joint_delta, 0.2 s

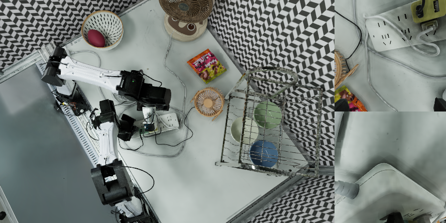R joints 73 114 78 -58 27 -46, 169 5 42, 40 -20 -90, 81 54 24, 0. L joints -46 106 94 -61 -3 81, 298 13 164, 23 -20 -95, -77 56 -30, 83. Camera 214 -183 1089, 11 17 -98, 84 -54 0

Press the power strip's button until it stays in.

R504486521463501505500 L578450396667471534504
